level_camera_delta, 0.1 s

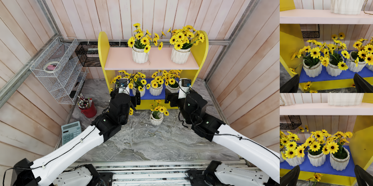R 186 475 412, -14 18 97, 99 3 13, 94. L -61 469 404, 8 19 98, 100 -3 -7, 93. Camera 802, 0 77 64, 100 0 0

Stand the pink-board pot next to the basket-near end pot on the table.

R519444512494497495501 L520450516494512505501
